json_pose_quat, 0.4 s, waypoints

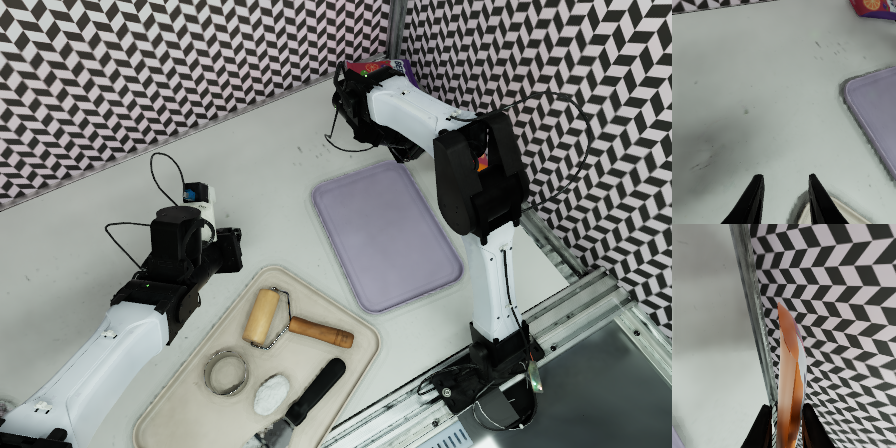R 386 -439 131, -8 -83 -55, -6 -55 83, 21. L 396 -6 111, 57 -49 -66, -49 -85 21, 32. Camera -3 -5 804, 42 -23 -88, -48 -87 -1
{"right": {"position": [0.386, -0.439, 0.131], "rotation": [0.473, 0.880, -0.046, -0.022], "gripper": 0.021}, "left": {"position": [0.396, -0.006, 0.111], "rotation": [0.197, 0.889, -0.196, 0.363], "gripper": 0.032}}

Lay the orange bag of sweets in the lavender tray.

{"right": {"position": [0.345, -0.381, 0.128], "rotation": [0.469, 0.869, 0.137, 0.073], "gripper": 0.016}, "left": {"rotation": [0.198, 0.889, -0.196, 0.364], "gripper": 0.033}}
